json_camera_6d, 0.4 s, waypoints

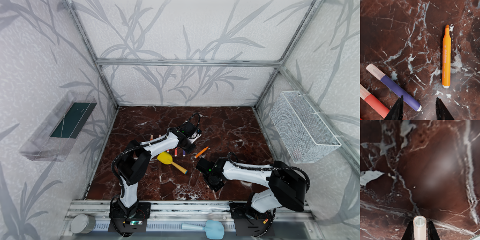R 173 364 827, -1 63 78, 57 64 -51, 19. L 60 166 906, 30 36 88, 65 60 -46, 41. Camera 884, 1 -63 -78
{"right": {"position": [0.173, 0.364, 0.827], "rotation": [0.823, -0.436, 0.363, 0.567, 0.643, -0.514], "gripper": 0.019}, "left": {"position": [0.060, 0.166, 0.906], "rotation": [0.695, -0.717, 0.055, 0.654, 0.598, -0.464], "gripper": 0.041}}

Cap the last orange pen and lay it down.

{"right": {"position": [0.172, 0.369, 0.832], "rotation": [0.828, -0.431, 0.357, 0.560, 0.648, -0.517], "gripper": 0.000}, "left": {"position": [0.060, 0.166, 0.906], "rotation": [0.695, -0.717, 0.055, 0.654, 0.598, -0.464], "gripper": 0.042}}
